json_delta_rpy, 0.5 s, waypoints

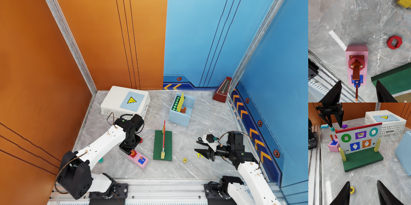R 184 -171 163, 36 85 -38, 92 -39 0, 45. L 187 189 123, 0 0 -100, 83 -55 0, 57. Camera -127 61 900, 64 0 -77, 0 -100 0

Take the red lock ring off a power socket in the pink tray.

{"right": {"position": {"x": -0.1, "y": 0.1, "z": 0.2}, "grip": 0.49}, "left": {"position": {"x": -5.0, "y": 2.3, "z": -54.5}, "rotation": {"roll": 0.3, "pitch": 0.2, "yaw": 0.2}, "grip": 0.62}}
